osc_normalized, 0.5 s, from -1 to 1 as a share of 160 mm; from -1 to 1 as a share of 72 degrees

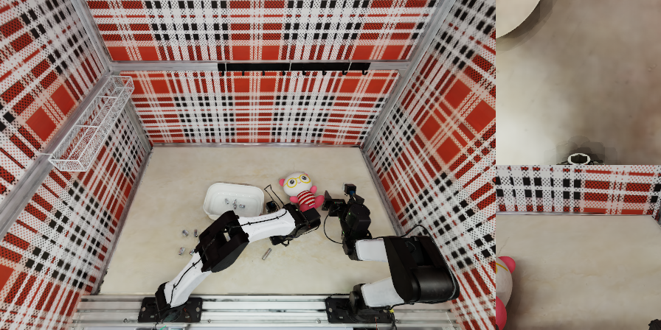R 379 -306 116, 97 -6 -22, -5 -100 4, 87. L 256 -56 22, 32 19 -93, 41 -91 -5, 11. Camera -114 51 886, 64 0 -77, 0 -100 0

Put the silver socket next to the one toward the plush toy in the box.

[0.000, 0.000, 0.000, 0.000, 0.000, 0.000, -1.00, 0.340, 0.531, 0.357, -0.015, 0.045, -0.266, 1.00]
